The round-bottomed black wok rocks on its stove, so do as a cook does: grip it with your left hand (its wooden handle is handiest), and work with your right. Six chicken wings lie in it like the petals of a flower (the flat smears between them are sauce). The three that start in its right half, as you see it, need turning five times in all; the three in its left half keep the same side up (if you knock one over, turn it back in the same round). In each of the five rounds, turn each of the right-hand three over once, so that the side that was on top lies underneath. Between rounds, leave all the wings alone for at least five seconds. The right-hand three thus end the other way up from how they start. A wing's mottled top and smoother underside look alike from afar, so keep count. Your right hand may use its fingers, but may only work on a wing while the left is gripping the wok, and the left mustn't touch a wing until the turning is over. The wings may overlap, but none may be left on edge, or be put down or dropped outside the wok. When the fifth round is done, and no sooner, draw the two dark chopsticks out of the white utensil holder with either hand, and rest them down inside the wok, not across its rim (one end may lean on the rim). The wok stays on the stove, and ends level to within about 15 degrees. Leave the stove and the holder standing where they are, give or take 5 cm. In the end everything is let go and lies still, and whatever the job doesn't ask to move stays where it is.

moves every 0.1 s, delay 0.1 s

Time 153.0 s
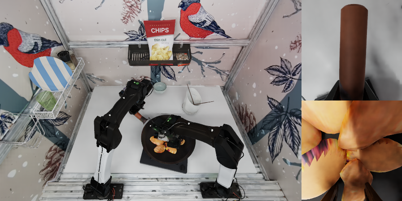C550 R536703335530594515519479596039 L469680376472594518560502580031

R501506499
R501506499
R501506498
R501505498
R501505499
R501506498
R501505498
R501505499503499497500
R501504499507498496500
R501504498507498496494
R500503497504499498494
R500502495501501500488
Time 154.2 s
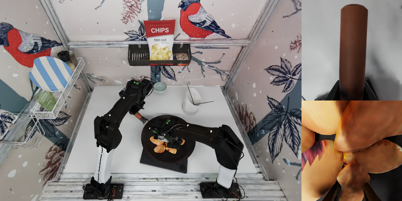C550 R536704337533592522515472595036 L469680376472594518560502580031

R500502494500502500488
R500502494499502500488
R500504495499502500488
R500504495498501500494
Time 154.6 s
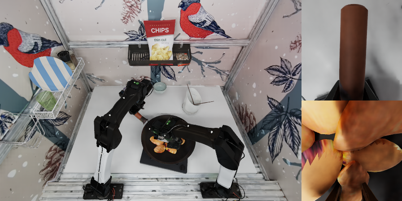C550 R536704337533591524515470594030 L469680376472594518560502580031

R500504495498501500494
R500504495498501500494
R500504495498501500504
R499503495
R499502495
R497497494
R495492494
R492487494
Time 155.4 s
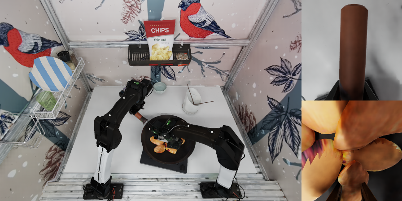C550 R536703337533591524515470594029 L469680376472594518560502580031

R490483494
R492485494499502500504
R493487494
R494489494500501502504
